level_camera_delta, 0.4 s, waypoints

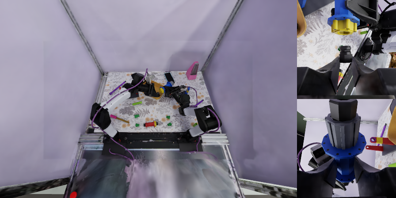R 121 721 527, -56 -16 81, -10 99 12, 34. L 44 719 458, 86 49 16, 48 -65 -59, 26. Camera 958, -2 86 51, 100 2 0

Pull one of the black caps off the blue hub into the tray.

R495499497500497499466 L471502501503500507474
